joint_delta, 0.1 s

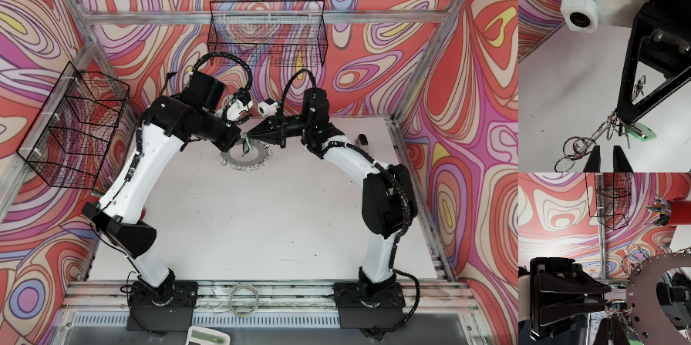R joints 25 108 87 21 -79 90, 346 34 343, -23 97 -1, -2 -1 -100, 2. L joints -31 97 121 -76 6 12, 330 79 353, 46 -40 -79, -70 -71 -4, 10. Camera -184 -1 937, 56 2 -83, 1 -100 -2

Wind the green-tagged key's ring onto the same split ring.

R500500500500500500498 L499505505497504501499
